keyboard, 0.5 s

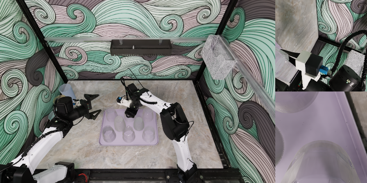R -56 802 500, -34 93 11, 34 1 94, 71. L -229 650 463, 65 31 69, 0 -91 42, 96. Camera 877, 0 76 65, 100 1 0

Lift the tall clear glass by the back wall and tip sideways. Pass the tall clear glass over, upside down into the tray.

R> z18
